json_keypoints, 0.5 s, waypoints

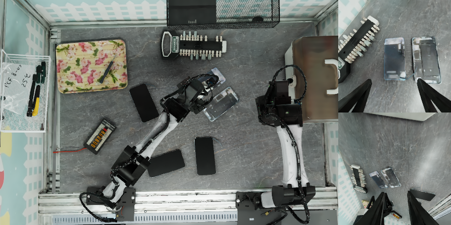R 367 -257 190, 18 8 -98, -95 -23 -19, 43. L 437 -33 83, 41 -39 -82, -78 -61 -10, 92. Camera 218 79 1457, 9 0 -100, 3 -100 0
{"right": {"points": [345.4, -266.7, 307.6, 397.0, -250.2, 196.0, 336.8, -264.6, 183.9]}, "left": {"points": [387.5, 13.8, 182.0, 393.0, -67.1, 77.3, 480.8, 1.6, 88.8]}}

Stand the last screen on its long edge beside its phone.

{"right": {"points": [343.6, -267.4, 312.7, 396.2, -255.4, 200.9, 335.2, -269.1, 188.9]}, "left": {"points": [416.2, 2.3, 143.4, 409.2, -76.4, 36.9, 495.8, -4.2, 37.6]}}
